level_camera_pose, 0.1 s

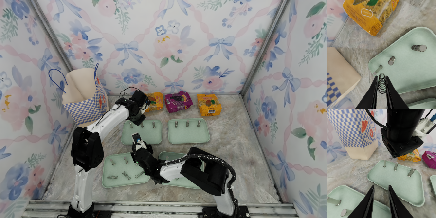R -162 762 420, -45 27 85, 89 0 46, 30. L -183 767 578, -10 90 43, 75 35 -55, 17. Camera 878, -3 76 64, 100 3 0
R459690355455527585589500546030 L454692394490590543575535445017

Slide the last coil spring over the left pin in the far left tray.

R458690355468527591594500533031 L453695395483588545572542445000
